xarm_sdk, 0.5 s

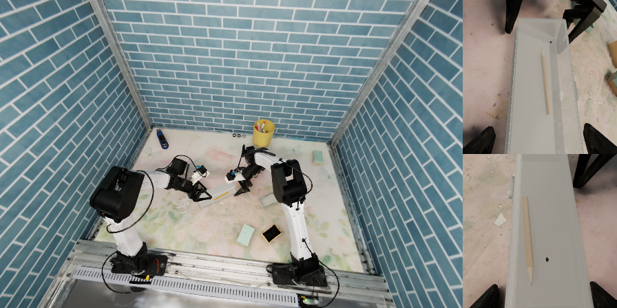R 358 -35 16, -32 65 -69, 87 49 5, 82. L 307 86 39, 5 -80 -60, -75 -43 51, 82. Camera -122 -42 861, 64 2 -77, 5 -100 2
right.set_servo_cartesian([358.0, -34.6, 16.2, 175.5, -46.1, 122.9])
right.set_gripper_position(749)
left.set_servo_cartesian([307.5, 85.8, 38.7, 139.6, -38.3, -32.5])
left.set_gripper_position(747)

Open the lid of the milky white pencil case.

right.set_servo_cartesian([355.8, -25.1, 21.5, 178.4, -46.5, 120.2])
right.set_gripper_position(745)
left.set_servo_cartesian([313.1, 92.0, 51.3, 178.2, -47.0, -59.7])
left.set_gripper_position(748)
